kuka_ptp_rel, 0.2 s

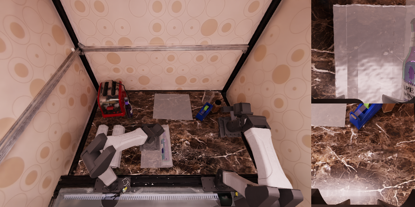R joints -6 64 71 -73 -3 -6, 200 -322 200, 41 0 -91, 0 -100 0, 50. L joints -49 93 56 -44 -11 -49, 185 93 33, 26 0 -96, 1 -100 1, 71. Camera -125 62 876, 64 -1 -77, -1 -100 0

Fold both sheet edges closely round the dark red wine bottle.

R: GRIP(50.1)
L: PTP_REL {A1 0.00, A2 0.39, A3 -0.52, A4 0.74, A5 0.01, A6 0.00}
L: GRIP(70.7)
